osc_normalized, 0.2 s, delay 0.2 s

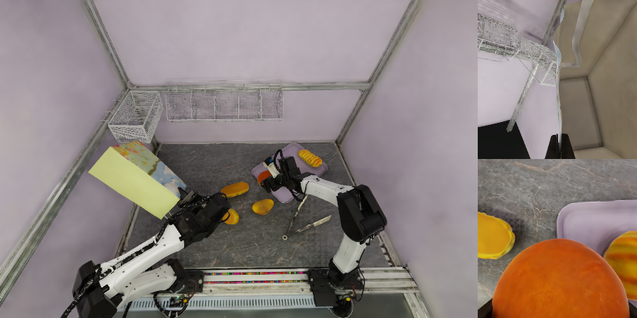R 415 -87 90, 50 43 -75, 60 -80 -6, 87. L 247 273 285, 79 61 -8, -57 69 -43, 3. Camera -114 68 900, 64 -1 -77, -2 -100 0

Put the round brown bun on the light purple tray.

[0.017, -0.185, -0.009, -0.037, 0.022, -0.138, -0.69, 0.000, 0.000, 0.000, 0.000, 0.000, 0.000, 1.00]
